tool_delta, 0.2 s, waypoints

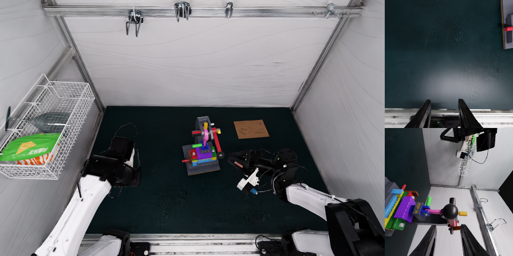R 155 658 399, -95 1 30, -4 -100 -8, 32. L -219 697 333, 0 94 34, 100 0 2, 40. Camera 877, 1 77 64, 100 -1 0

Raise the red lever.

R498502510499499491501 L500500500500500500501
